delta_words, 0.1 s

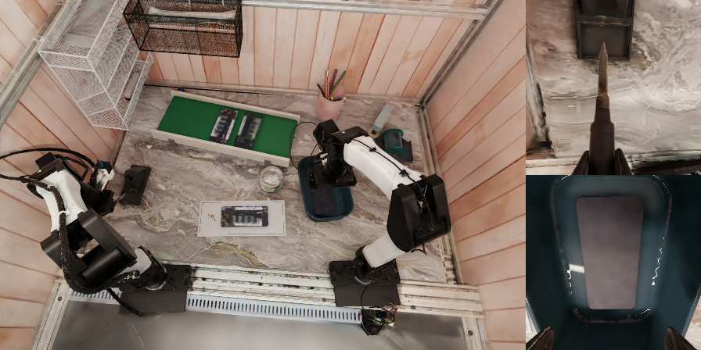R 203 844 403, 0 100 -1, 100 0 9, 86. L -450 828 319, 3 100 9, 99 -2 -10, 18. Camera 942, 0 89 46, 100 0 0

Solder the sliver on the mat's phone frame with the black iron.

R right 0 open 1 L right 2 up 18 away 17 tipaway 6 cw 1 close 18
